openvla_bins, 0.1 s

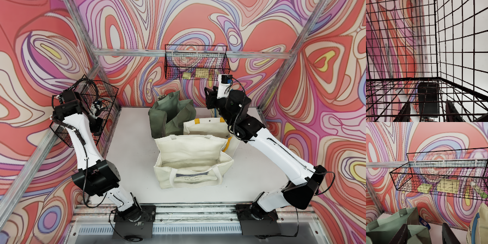R 122 -144 665, -34 -72 61, 93 -17 32, 42. L -421 32 729, -20 30 93, 97 21 14, 39. Camera 886, 1 -63 -78

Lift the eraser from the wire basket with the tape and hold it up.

128 128 128 128 129 128 117 127 130 130 128 128 128 107
